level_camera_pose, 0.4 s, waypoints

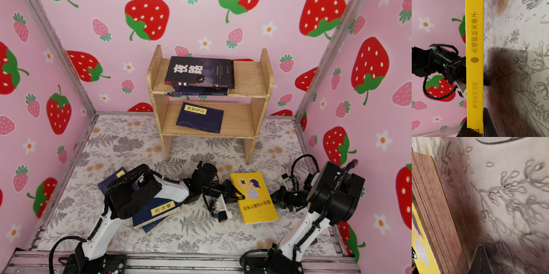R 275 861 368, -74 64 22, 61 77 -19, 0. L 150 804 350, 94 30 -15, -31 95 -6, 11. Camera 872, 1 77 64, 100 -1 0
R569715342426564522561577481000 L538701337594530485469595494011

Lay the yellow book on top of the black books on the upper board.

R579703339434573519569569479000 L534701338595528489471595492000
